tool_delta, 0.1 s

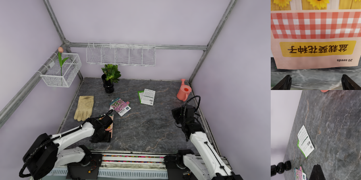R 291 710 415, -4 60 80, 38 75 -55, 0. L -209 843 248, -2 100 -2, 100 2 2, 75. Camera 867, 2 76 65, 100 -2 0

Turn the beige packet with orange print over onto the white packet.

R500500500500500500500 L510501505498502498501
